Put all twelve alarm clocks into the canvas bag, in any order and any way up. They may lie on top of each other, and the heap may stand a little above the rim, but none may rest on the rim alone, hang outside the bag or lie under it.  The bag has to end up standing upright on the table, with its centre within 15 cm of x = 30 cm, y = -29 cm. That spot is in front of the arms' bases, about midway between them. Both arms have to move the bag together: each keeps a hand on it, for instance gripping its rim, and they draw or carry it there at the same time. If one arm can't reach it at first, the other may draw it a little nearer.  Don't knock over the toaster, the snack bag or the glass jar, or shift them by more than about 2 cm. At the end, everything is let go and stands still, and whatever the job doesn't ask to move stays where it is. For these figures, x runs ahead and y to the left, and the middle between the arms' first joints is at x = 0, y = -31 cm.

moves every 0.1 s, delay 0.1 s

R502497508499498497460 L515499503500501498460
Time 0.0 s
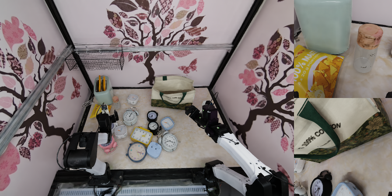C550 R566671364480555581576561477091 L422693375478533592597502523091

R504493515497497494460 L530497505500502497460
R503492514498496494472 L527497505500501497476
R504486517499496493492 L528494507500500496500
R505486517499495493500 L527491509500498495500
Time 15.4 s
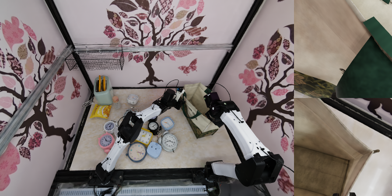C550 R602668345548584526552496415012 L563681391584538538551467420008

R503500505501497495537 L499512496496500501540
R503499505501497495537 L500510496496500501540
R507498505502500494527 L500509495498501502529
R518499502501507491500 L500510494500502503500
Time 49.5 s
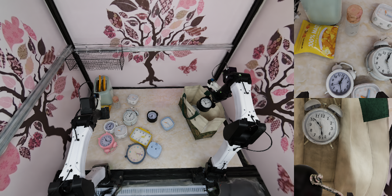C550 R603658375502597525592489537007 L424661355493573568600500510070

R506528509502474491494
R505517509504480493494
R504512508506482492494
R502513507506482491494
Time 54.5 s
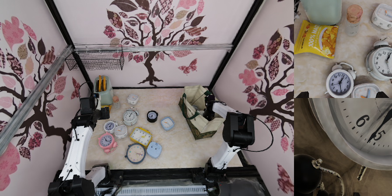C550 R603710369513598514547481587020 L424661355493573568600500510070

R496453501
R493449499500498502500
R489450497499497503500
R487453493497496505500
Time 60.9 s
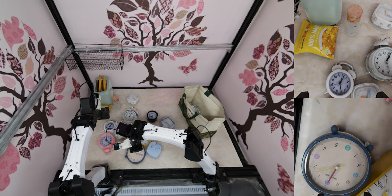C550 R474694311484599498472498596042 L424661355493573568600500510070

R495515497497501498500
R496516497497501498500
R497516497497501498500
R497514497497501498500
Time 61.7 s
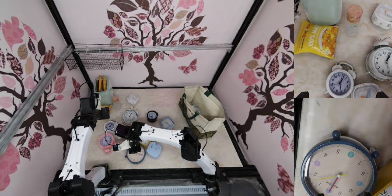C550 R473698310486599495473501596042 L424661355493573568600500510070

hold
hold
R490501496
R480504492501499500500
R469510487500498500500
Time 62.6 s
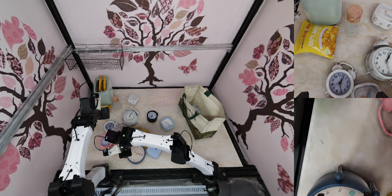C550 R459702304482598495469499595042 L424661355493573568600500510070

R493524498500501497500
R497526500
R499523501
R499522501
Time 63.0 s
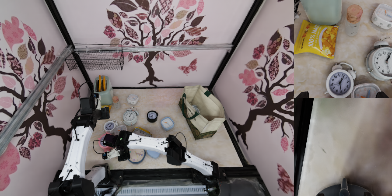C550 R457709303485599494470501595042 L424661355493573568600500510070

R500517501
R499513502
R499511502
R501513501
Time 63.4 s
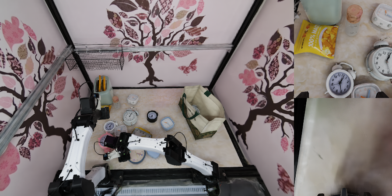C550 R457714303485599494470501595042 L424661355493573568600500510070

R501513501
R501512501
R501512501
R502512501
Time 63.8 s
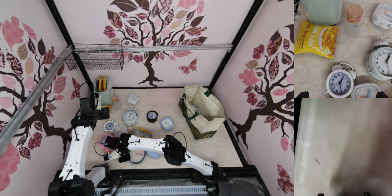C550 R457717303484599494470501595042 L424661355493573568600500510070

R502509501
R502506501
R502505501
R503505501
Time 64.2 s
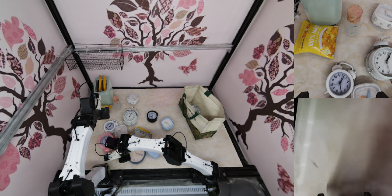C550 R457718303484599494470501595042 L424661355493573568600500510070

R504505501
R504505501
R503505501
R502502501
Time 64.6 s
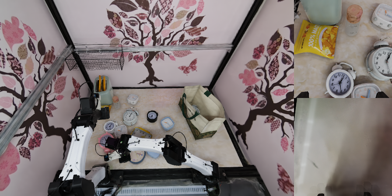C550 R457719303485599494470501595042 L424661355493573568600500510070

R501501501
R501501501
hold
hold
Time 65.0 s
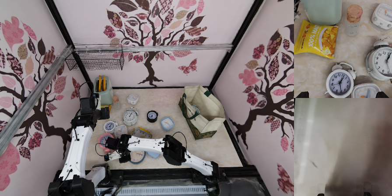C550 R457719303485599494470501595042 L424661355493573568600500510070

hold
hold
R501501500500500499460
R501501500500500499460
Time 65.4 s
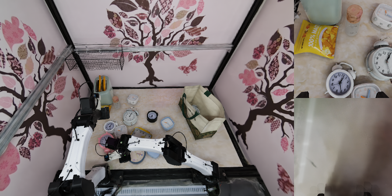C550 R457719303485599495470501595031 L424661355493573568600500510070

R501501500500500499480
R501501500500500500491
R500501500500500500491
R500501500500500500491
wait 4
R496490498500499501491
R490480496501499502491
R492465494
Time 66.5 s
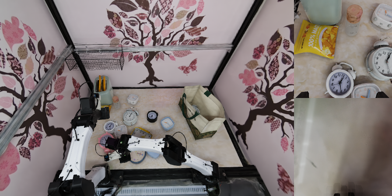C550 R457719303485599495470500595010 L424661355493573568600500510070

R496451492500500501491
R515441503501504499491
R530437515502508497491
R546440527503511496491
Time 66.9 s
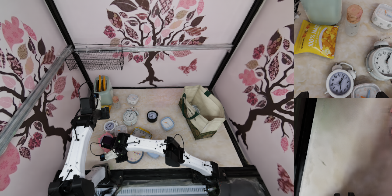C550 R455709301483598496470499595010 L424661355493573568600500510070

R537444524503509499491
R536435532505511503491
R537433536507511506491
R547435538507512504491
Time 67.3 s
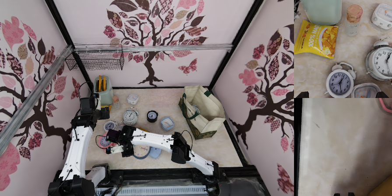C550 R466699308489599499478499598010 L424661355493573568600500510070

R536446529506509504491
R530451528506509505491
R530458524506508505491
R536461523505508503491
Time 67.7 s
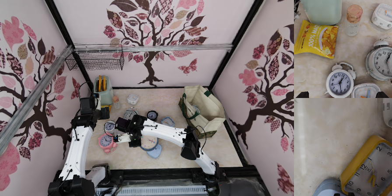C550 R476688318488599505488494599010 L424661355493573568600500510070

R528461519505507505491
R528457524506508506491
R532457524506508506491
R537458525506509505491
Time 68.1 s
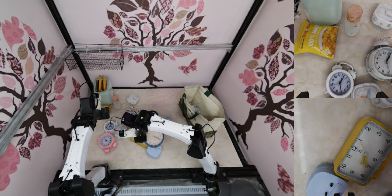C550 R484683323489599507494492599010 L424661355493573568600500510070

R532462521505507504491
R532461521506507504491
R534462521506507504491
R539461523506508504491
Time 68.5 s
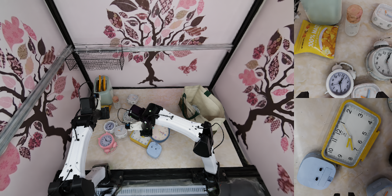C550 R492677330488599511502489599010 L424661355493573568600500510070

R534464520506506504491
R535463519507506504491
R536465518507506504491
R541465521507506504491
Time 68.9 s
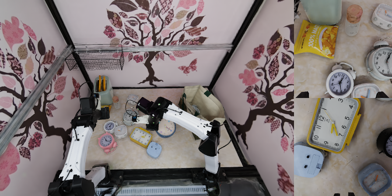C550 R501671337488598515510486598010 L424661355493573568600500510070

R536467519507505504491
R536466519507506504491
R536467518507506503491
R540467520507507503491
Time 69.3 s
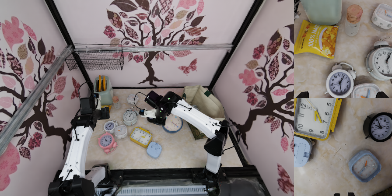C550 R511666343489598519518483597010 L424661355493573568600500510070

R535469516507505503491
R537467516507505503491
R538467516507506504491
R542466519508507504491
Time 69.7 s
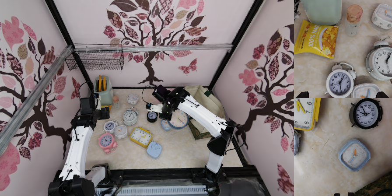C550 R520662349490597522525481595010 L424661355493573568600500510070

R535468516508506504491
R534468515508505504491
R535468516508505503491
R540466520509507504491
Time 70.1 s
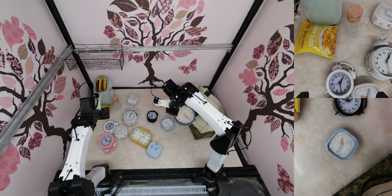C550 R530660356492597524533480592010 L424661355493573568600500510070

R534467516508506504491
R534467514509506504491
R534466514509506504491
R539465517510507505491
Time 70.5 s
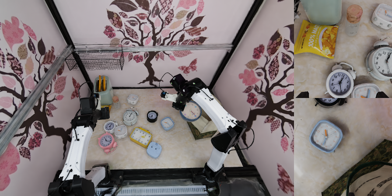C550 R540657363494596527541478588010 L424661355493573568600500510070

R534466513509506504491
R533470513509506504491
R533473514508506504491
R537475518508508504491
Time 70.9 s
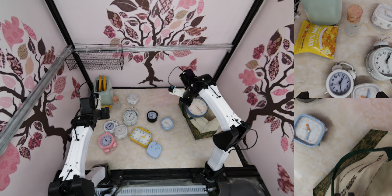C550 R551653369495595531549475583010 L424661355493573568600500510070

R532476516508507504491
R530482517506507503491
R530488519505508504491
R534490524504510504491
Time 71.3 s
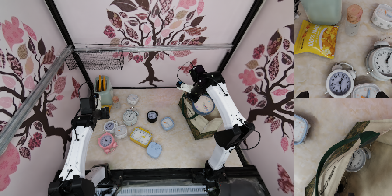C550 R561650375497594535558473577010 L424661355493573568600500510070

R530490519505509503491
R527495518504509503491
R526502516502511504491
R530508521501513505491
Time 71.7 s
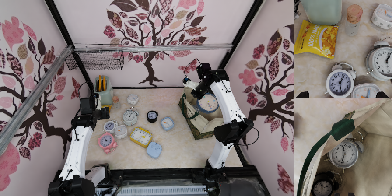C550 R571652380499594534566475571010 L424661355493573568600500510070

R524504518503511504491
R522507518504513504491
R520509517505515505491
R519511516504516505491
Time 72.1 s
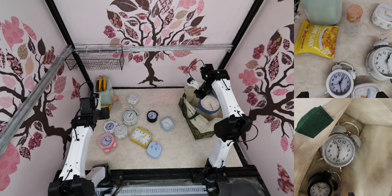C550 R579657385501595530574479564010 L424661355493573568600500510070

R520518513502518506491
R518524511502518506491
R515527508501517506491
R513527505501518506491
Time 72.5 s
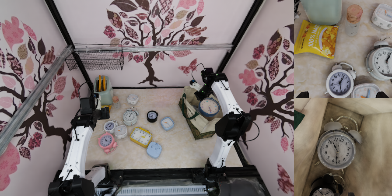C550 R584669386502597524585485551010 L424661355493573568600500510070

R512525504503518505491
R510519503503516505491
R509518499503515505491
R509516499505516505491
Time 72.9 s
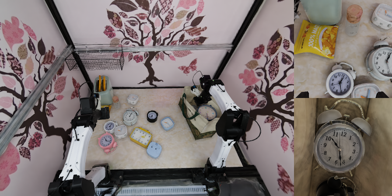C550 R587682384503599517592491538010 L424661355493573568600500510070

R508513498505514504491
R508511495505514504491
R508504498507513504491
R508504496507513504491
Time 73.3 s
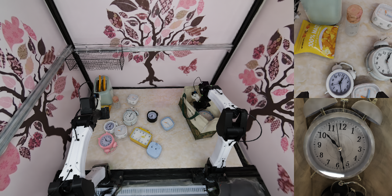C550 R589695380502599511596495526010 L424661355493573568600500510070

R506495500507510503491
R504492504509507502491
R503490506509505502491
R503493504508504502491
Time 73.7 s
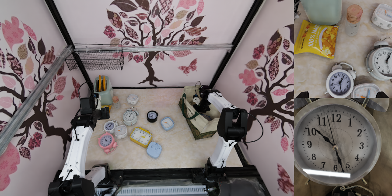C550 R590701378502600509598497518010 L424661355493573568600500510070

R503492504508503501491
R504491505508503501491
R504489506508503501491
R504488506508503501491
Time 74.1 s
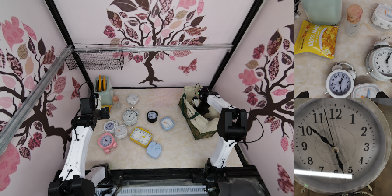C550 R590705377501600509599497517010 L424661355493573568600500510070

R504488506507503501491
R504489505506503501491
R504489505506503501491
R504489505506502501491
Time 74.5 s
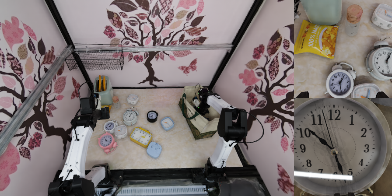C550 R590706377501599510599497516010 L424661355493573568600500510070

R504489505506502501491
R504489504505502501491
R504489504505502501491
R504489505505502501491
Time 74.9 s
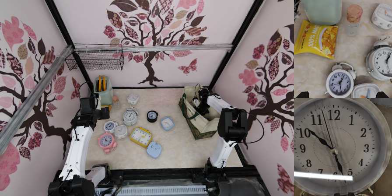C550 R590706377501599511599497515010 L424661355493573568600500510070

R504489504505502501491
R503489504504501500491
R500490502503500500491
R498493501
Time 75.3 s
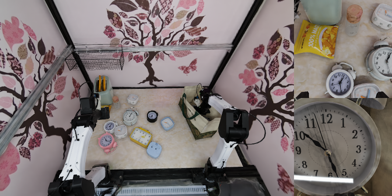C550 R591704378501599514599497513010 L424661355493573568600500510070

R498496501
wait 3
R500503500
R500506500
R500507500
R500511500
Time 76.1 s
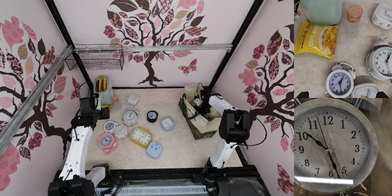C550 R591703378501599516599497513010 L424661355493573568600500510070

R500514499
R500515498
R499516499
R500516500
